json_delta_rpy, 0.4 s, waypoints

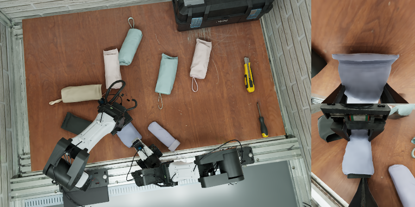R 105 56 28, 71 38 -59, 49 -87 3, 0. L 212 132 18, 0 1 -100, 51 -86 -1, 54. Camera 67 4 1193, 17 -3 -98, -15 -99 1

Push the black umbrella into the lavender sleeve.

{"right": {"position": {"x": -3.1, "y": 9.2, "z": -4.7}, "rotation": {"roll": 0.7, "pitch": 2.0, "yaw": 1.1}}, "left": {"position": {"x": -11.7, "y": -3.1, "z": -0.1}, "rotation": {"roll": -0.6, "pitch": 2.8, "yaw": -0.2}, "grip": 0.52}}
